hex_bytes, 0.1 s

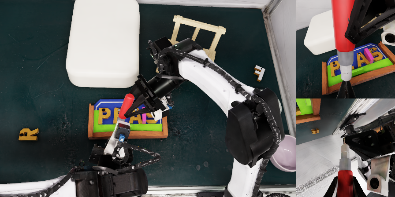R -11 665 241, -78 32 -53, 41 -37 -83, 23. L -40 721 189, 10 46 88, 95 23 -22, 3. Camera 860, 6 92 38, 100 -7 0

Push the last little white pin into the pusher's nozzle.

81280580E7F2807809FFF8008008008087FC806FFF
